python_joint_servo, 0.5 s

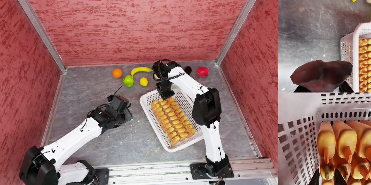R joints 27 128 118 -80 0 96, 389 -109 94, 1 -1 -100, -93 -36 0, 19. L joints -39 74 53 -36 -4 -61, 259 105 136, 47 -29 -84, 26 -86 44, 41. Camera -107 44 890, 56 -1 -83, -5 -100 -2
right.servo_j([0.475, 2.234, 2.054, -1.389, 0.006, 1.678])
right.gripper.move(0.019)
left.servo_j([-0.688, 1.285, 0.923, -0.627, -0.068, -1.060])
left.gripper.move(0.041)

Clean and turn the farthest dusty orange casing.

left.servo_j([-0.752, 1.059, 0.668, -0.109, -0.158, -1.083])
left.gripper.move(0.031)
